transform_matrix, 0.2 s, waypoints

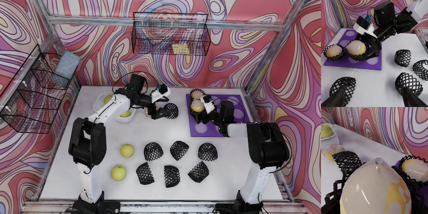R 484 -167 108, 70 61 -36, 66 -76 0, 89. L 404 9 223, 7 -90 -43, -100 -9 3, 83. Camera -121 54 886, 62 -2 -78, 1 -100 3
right matrix: 0.273 0.655 0.704 0.484 0.233 -0.755 0.612 -0.167 0.933 -0.003 -0.359 0.108; gripper: 0.089
left matrix: 0.065 -0.996 0.065 0.404 -0.422 -0.087 -0.902 0.009 0.904 0.032 -0.426 0.223; gripper: 0.083

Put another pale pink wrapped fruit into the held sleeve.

right matrix: 0.322 0.460 0.827 0.520 0.156 -0.888 0.433 -0.188 0.934 -0.011 -0.358 0.082; gripper: 0.078
left matrix: 0.065 -0.994 0.087 0.399 -0.443 -0.107 -0.890 0.024 0.894 0.020 -0.447 0.226
